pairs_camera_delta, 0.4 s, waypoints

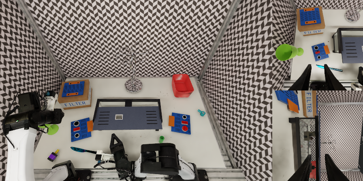R -119 256 778, -35 -73 59, 0 -63 -78, 35. L -383 120 709, 0 7 100, 100 -1 0, 30. Camera 889, -1 -63 -78

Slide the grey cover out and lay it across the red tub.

R: position x=-1 y=-3 z=-4 rotation rx=-0.6 ry=-1.6 rz=+0.4 grip=+1 | L: position x=+0 y=+0 z=+0 rotation rx=-0.2 ry=+0.0 rz=+0.0 grip=+1
